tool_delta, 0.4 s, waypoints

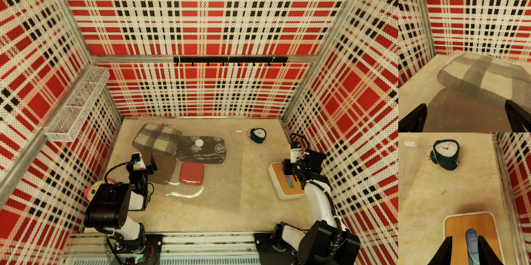R 444 761 430, 5 70 71, 100 -7 0, 30. L -283 787 468, -18 11 98, 98 -6 19, 92. Camera 912, 1 78 63, 100 -1 0

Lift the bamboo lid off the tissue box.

R462516476514462492471
